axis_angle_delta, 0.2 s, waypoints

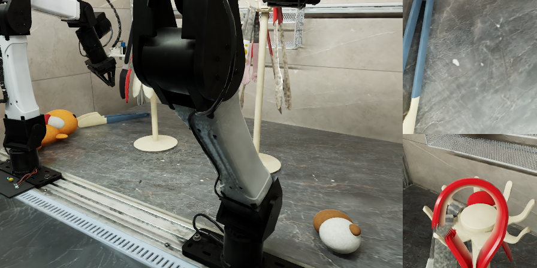R 287 -229 417, 78 59 -20, 60 -80 -4, 20. L 362 369 174, 39 -3 -92, -26 -96 -8, 15. Camera -374 -458 372, 80 49 -34, 53 -85 0

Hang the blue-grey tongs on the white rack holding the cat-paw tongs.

right position: 0.2 -0.1 -0.6; rotation: -0.05 0.89 -0.44 1.2; gripper: 0.0
left position: 4.2 2.8 -3.2; rotation: -0.37 0.56 -0.74 5.5; gripper: 1.5
